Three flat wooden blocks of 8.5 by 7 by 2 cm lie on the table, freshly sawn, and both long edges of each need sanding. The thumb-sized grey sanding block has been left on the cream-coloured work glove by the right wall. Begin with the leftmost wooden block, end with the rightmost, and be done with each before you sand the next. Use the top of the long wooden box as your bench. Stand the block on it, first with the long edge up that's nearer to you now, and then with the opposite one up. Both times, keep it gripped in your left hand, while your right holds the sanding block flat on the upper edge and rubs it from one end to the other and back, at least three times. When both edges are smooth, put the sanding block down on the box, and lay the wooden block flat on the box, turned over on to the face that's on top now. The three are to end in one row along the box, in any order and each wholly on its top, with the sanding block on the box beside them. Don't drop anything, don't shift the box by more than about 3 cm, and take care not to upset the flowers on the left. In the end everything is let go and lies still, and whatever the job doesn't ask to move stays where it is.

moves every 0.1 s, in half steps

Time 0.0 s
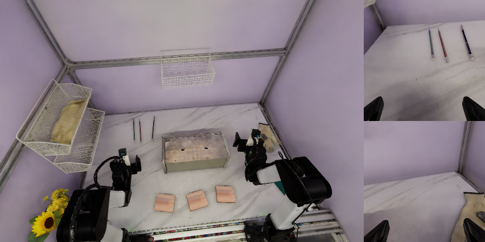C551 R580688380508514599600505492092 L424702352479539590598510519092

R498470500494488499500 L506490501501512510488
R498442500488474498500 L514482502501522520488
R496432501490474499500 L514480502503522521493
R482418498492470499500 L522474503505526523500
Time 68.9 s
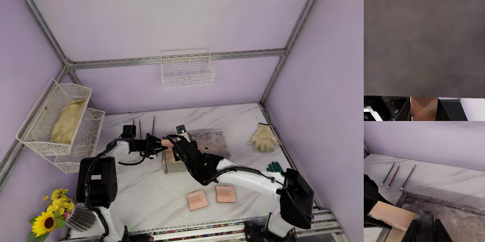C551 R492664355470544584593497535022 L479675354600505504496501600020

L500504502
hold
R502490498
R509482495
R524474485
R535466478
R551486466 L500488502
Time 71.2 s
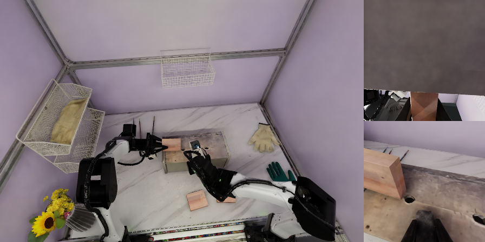C551 R507679347470546584593496536022 L480674354600508505495506600020

R493526507 L500484498507502495490
R493522505 L500486498507502495490
R494518503 L500490498503502494490
R492516503 L500492498501502494490
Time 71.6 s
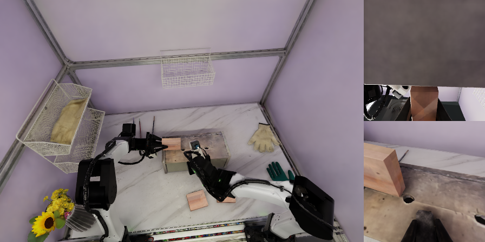C551 R507680347470545584593496536022 L480673354600507505495503600020

R494516503 L500494498
R494518503 L500496498
R494518503
R496516501
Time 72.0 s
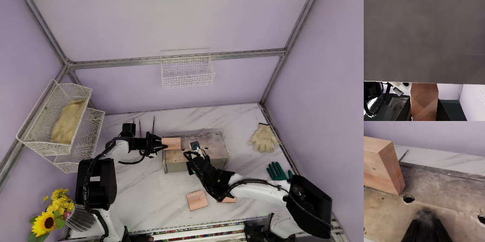C551 R507681347470545584593497536022 L480672354600506504496502600020

R496506501
hold
R498502500500500500540
R500502500500500500540
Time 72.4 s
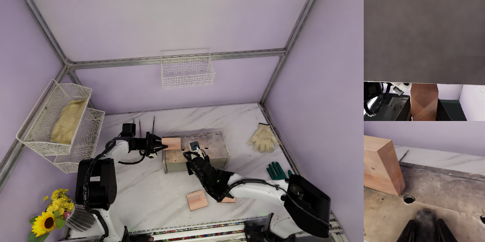C551 R506682348469544584593497535044 L480672354600505504496502600020

R500502498500500500540
R500502498500500500533
R500500498500500500527
R500500500500500500513
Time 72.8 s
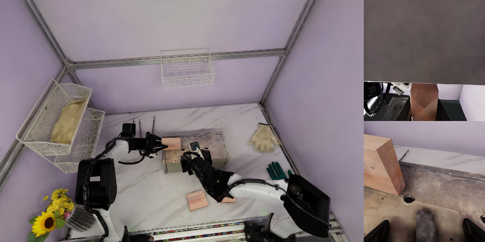C551 R506682348469544584593497535091 L480672354600505504496502600020

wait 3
R503490494
R505480491
R508462481 L502492498502500498490
R513442473 L500484498508502499490
R519412464500494502500 L500468498517502496490
